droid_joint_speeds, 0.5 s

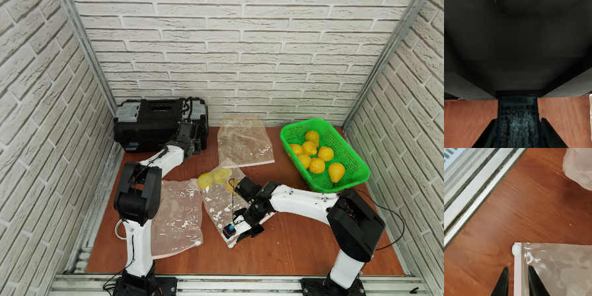R joints 48 103 63 -43 -33 -77, 157 5 56, -34 45 -83, 80 59 0, 21. L joints -15 117 85 -14 -12 -12, 537 202 100, 70 4 -71, 4 -100 -1, 45. Camera -120 64 895, 63 0 -78, 0 -100 1

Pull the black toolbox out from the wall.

[0.00, 0.00, 0.00, 0.00, 0.00, 0.00, 0.77, -0.09, -0.49, -0.59, 0.08, -0.05, -0.09, 0.65]
